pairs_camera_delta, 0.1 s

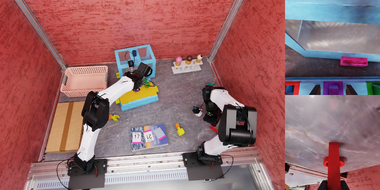R 409 162 856, 40 71 58, 62 -68 40, 14. L -59 -103 974, -20 -19 96, 95 -27 14, 29. Camera 887, -2 -53 -85

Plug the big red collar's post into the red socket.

R: position x=+1 y=-12 z=-17 rotation rx=+0.3 ry=-0.4 rz=+0.2 grip=-8 | L: position x=+2 y=-3 z=-24 rotation rx=-0.9 ry=+3.3 rz=+1.2 grip=+1
